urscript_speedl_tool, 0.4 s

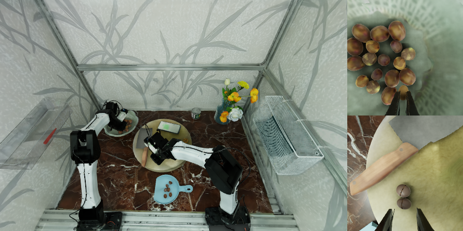R -112 792 397, -38 88 29, 62 1 78, 35. L -368 832 630, 11 94 33, 94 1 -35, 9. Camera 888, -2 75 67, 100 2 0

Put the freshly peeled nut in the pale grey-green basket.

speedl(in_tool([0.000, 0.000, 0.000, 0.00, 0.00, 0.00]), a=5) # right
rq_move(162) # right
speedl(in_tool([-0.002, 0.000, 0.004, 0.00, -0.01, 0.00]), a=5) # left
rq_move(181) # left
